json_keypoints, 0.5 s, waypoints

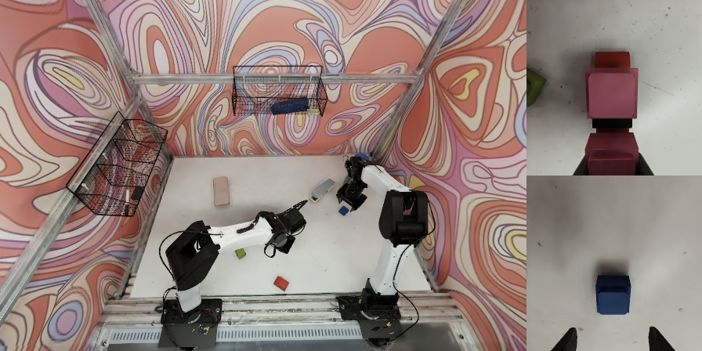R 379 -310 62, 0 0 -100, -75 -66 0, 54. L 217 -11 63, 24 -14 -96, -54 -84 -1, 31. Camera -116 59 876, 64 -1 -77, -2 -100 0
{"right": {"points": [378.9, -309.7, 181.9, 407.3, -285.6, 61.9, 351.1, -334.4, 61.9]}, "left": {"points": [188.4, 6.0, 178.0, 203.6, -32.1, 62.4, 231.1, 10.7, 63.1]}}

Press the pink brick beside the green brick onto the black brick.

{"right": {"points": [379.0, -309.7, 182.1, 407.9, -285.1, 62.1, 350.9, -334.8, 62.1]}, "left": {"points": [191.8, 3.6, 177.8, 215.4, -21.4, 62.4, 226.3, -4.6, 62.7]}}
